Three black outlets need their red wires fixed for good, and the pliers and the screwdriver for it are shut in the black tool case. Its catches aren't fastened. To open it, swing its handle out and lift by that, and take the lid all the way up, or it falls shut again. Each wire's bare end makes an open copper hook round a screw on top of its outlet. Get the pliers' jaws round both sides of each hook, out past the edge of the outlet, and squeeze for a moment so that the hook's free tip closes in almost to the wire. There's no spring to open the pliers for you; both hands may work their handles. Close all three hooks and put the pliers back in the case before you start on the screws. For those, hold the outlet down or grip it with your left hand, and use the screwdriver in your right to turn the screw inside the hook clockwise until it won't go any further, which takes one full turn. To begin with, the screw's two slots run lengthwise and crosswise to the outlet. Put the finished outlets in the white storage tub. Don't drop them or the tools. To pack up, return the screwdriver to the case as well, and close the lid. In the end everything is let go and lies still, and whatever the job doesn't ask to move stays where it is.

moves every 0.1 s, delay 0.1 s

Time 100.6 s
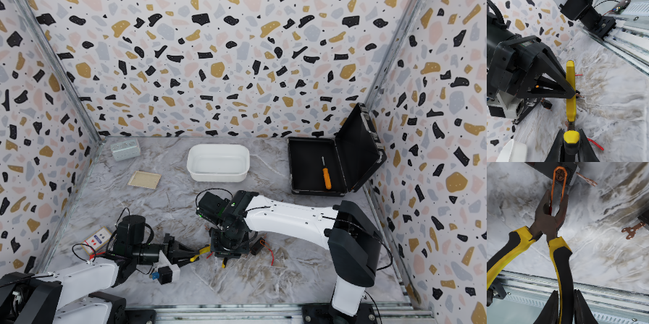C548 R494691328484598491599516502014 L473685326597523504485573434014

R500503501
R500502501
R500502501
R500502500
R500502500
R501502500
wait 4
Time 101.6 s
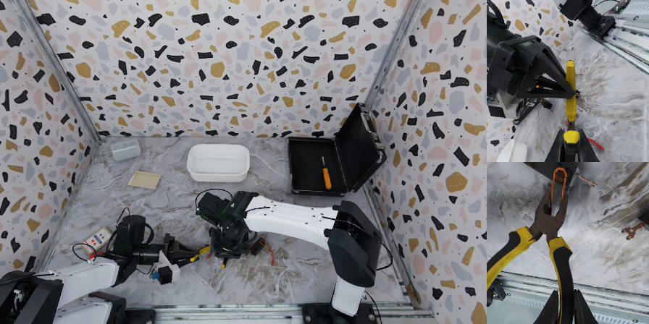C548 R494691328484598491599516502014 L473685326597523503485574434014

hold
R499501500499502498490 L501500499500499501490
R498501500499503497490 L503500498500497503490
R495500500498506495490 L505499497501494505490
R493498500499508493490 L506498499501491507490
R493498501499509492490 L507499500502490507490
R494498501499510492490 L506499501502491507490
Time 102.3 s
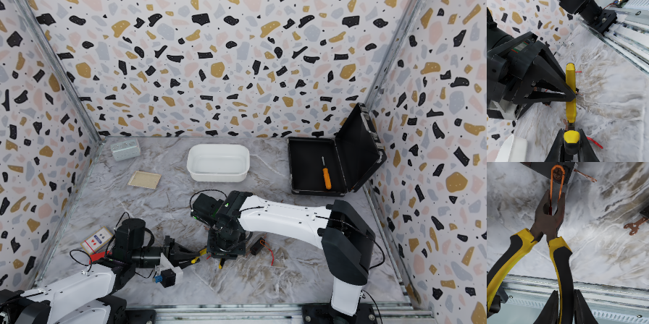C548 R492691327489599490599510496014 L474685325595528510485573433014

R494498501499509493490 L506499502502491507490
R494498502499509493490 L506499502502491507490
R495498502499508494490 L505499502502492505490
R496498502499506496490 L504500503501494504490
R495500504500506498490 L502500505502495503490
